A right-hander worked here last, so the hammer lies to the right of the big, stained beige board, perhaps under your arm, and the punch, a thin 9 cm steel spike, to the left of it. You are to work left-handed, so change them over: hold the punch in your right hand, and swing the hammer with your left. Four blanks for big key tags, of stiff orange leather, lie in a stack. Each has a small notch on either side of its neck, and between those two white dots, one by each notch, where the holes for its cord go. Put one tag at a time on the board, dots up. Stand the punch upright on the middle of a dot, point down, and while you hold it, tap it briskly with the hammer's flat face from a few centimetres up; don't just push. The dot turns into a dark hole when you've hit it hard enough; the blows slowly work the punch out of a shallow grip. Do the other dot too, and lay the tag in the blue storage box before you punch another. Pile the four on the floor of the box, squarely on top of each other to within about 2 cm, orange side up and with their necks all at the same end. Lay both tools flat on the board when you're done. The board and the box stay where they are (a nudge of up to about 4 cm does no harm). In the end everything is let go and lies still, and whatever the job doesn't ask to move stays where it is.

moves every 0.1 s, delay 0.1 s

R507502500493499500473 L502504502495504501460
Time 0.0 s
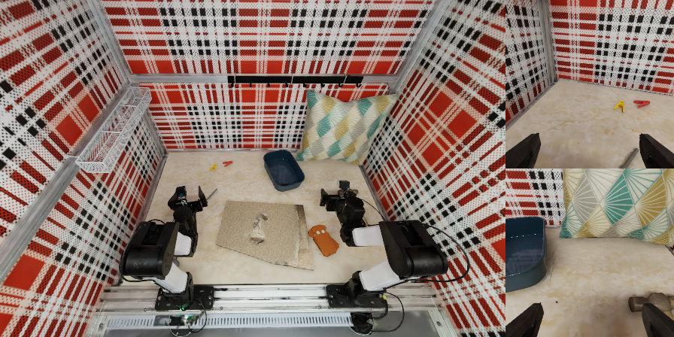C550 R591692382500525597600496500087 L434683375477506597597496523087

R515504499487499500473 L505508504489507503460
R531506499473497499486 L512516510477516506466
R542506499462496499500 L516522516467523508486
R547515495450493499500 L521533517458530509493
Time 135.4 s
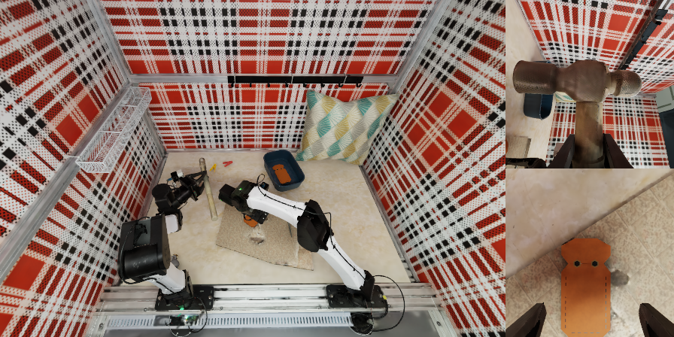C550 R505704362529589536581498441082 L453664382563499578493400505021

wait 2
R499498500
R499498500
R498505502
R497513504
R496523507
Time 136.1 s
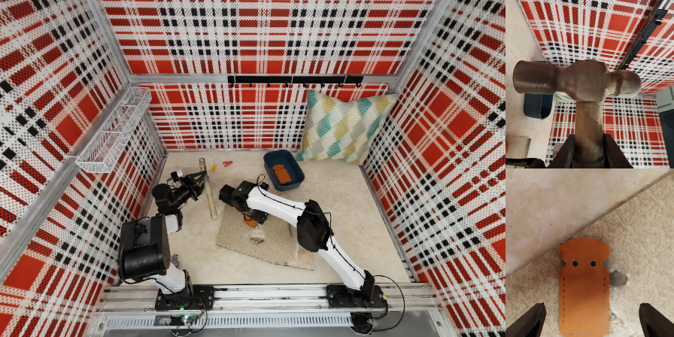C550 R505704362529589536581498441082 L453664382563499578493400505021

R494531508
R495532507
R496532506
R497527504
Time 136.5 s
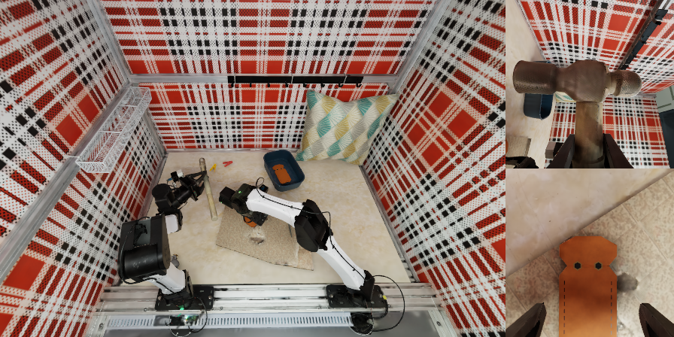C550 R505710363528589537581499441082 L453664382563499578493400505021

R497521504
R498516503
R499514503
R499512502
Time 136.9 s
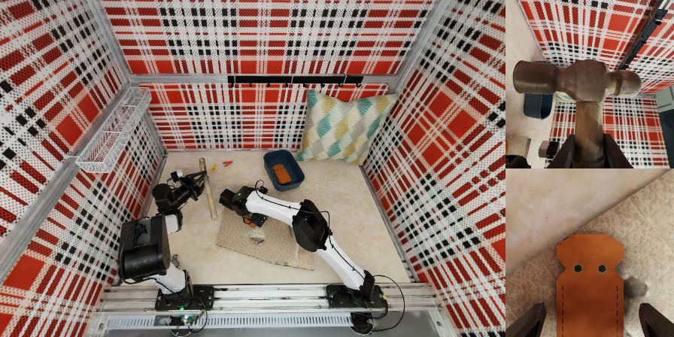C550 R504713363527589537581500441082 L453664382563499578493400505021

R500512502
R500512501
R500512501
R500511501
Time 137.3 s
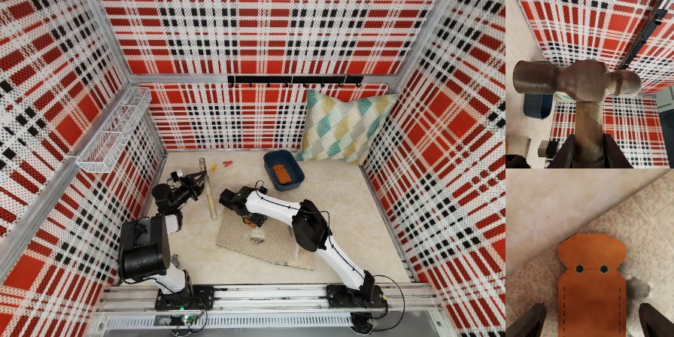C550 R504714364527589537581500441082 L453664382563499578493400505021

R500507501
R500502501
hold
hold
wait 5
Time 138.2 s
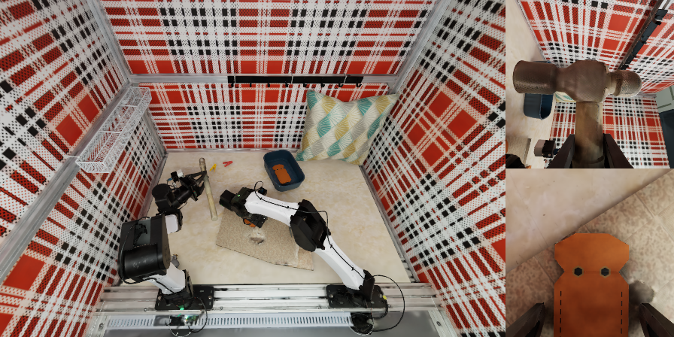C550 R504715364528589537581498442082 L453664382563499578493400505021

R499501500500501500495
R499501499500501500495
R500501498499500500492
R501501497499500499492
R502501497499500499492
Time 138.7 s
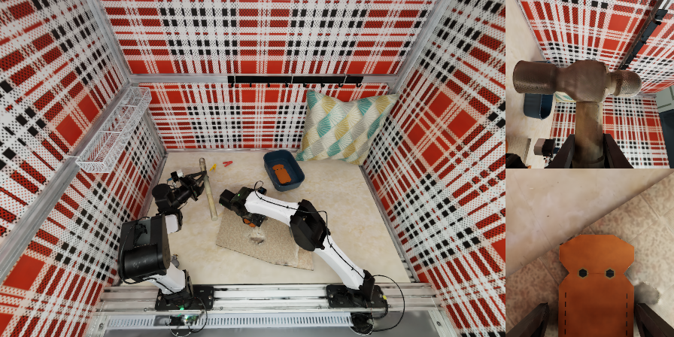C550 R503715365527589538581500442072 L453664382563499578493400505021

R502501496499500499492
R502501496499500499492
R503501496499500499492
R503501496499500498492
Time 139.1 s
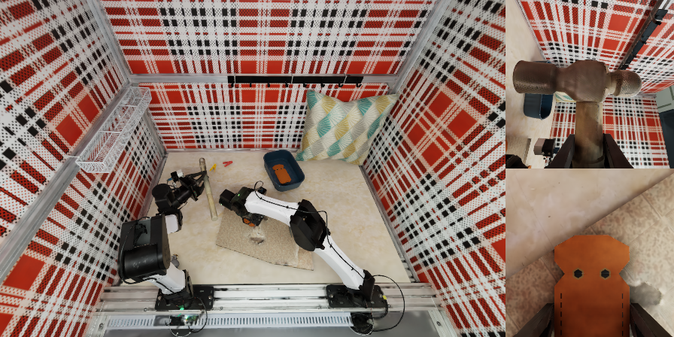C550 R503715365527589538581500442064 L453664382563499578493400505021

R503501496499500498495
R503501496499500498495
R503501497499500499506
R503501497
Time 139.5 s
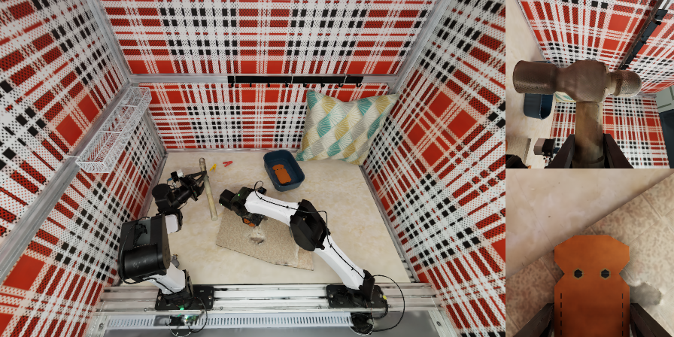C550 R503715365527589538581500442064 L453664382563499578493400505021

R504501497
R503501497
R505493497
R507485498
R511466500
R515447501498498499500
R521435517499489500500
